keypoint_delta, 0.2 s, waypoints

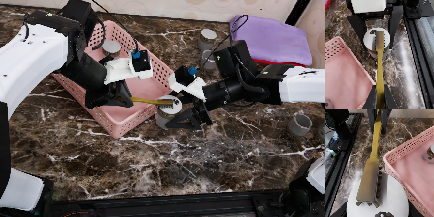R 125 567 467, -82 56 -12, -15 1 99, 55. L 23 521 450, 72 68 11, 9 5 -99, 10. Camera 703, 15 76 64, 98 -19 0

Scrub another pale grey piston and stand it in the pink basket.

R499500499494500536505500455 L499512496494505502497507483
